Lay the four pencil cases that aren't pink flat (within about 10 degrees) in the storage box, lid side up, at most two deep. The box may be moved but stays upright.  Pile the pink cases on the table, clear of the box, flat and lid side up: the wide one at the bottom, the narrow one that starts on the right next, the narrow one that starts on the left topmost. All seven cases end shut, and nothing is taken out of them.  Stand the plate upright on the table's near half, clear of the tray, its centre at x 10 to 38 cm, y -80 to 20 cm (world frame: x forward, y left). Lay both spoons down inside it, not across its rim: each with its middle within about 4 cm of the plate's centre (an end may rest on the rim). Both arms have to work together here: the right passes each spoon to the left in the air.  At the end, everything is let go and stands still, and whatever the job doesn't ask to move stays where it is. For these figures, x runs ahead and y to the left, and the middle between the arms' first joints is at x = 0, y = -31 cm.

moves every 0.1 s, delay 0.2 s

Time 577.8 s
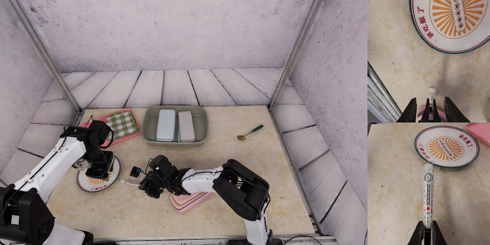C549 R457709337423563512517501599009 L429689338506600498513502599034

R486485498502496508492
R486486498502496508492
R486486498502496508492
R487487499502497507492
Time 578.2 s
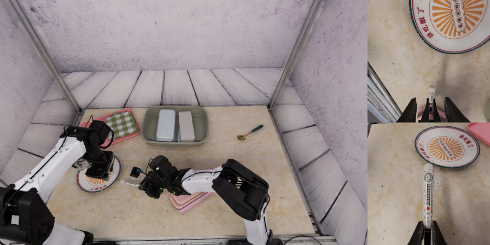C549 R457709336423563512516501599009 L429689338506600498513502599034

R490488499502498506492
R493491501501499504492
R496494502
R498496502
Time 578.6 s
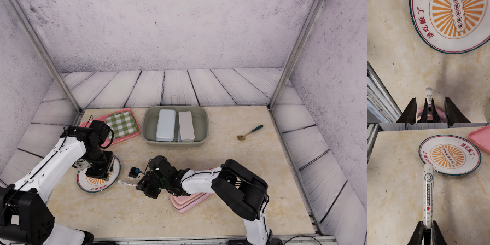C549 R454707336419558510513501599009 L429689338506600498513502599034

R499497502
R499498502
hold
hold
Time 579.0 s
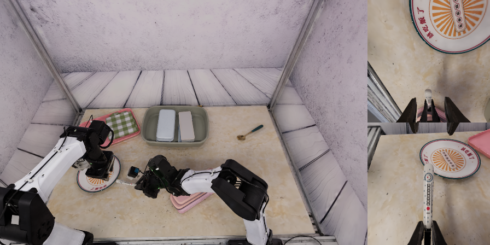C549 R453706336418557510513500599009 L429689338506600498513502599034

hold
hold
hold
hold
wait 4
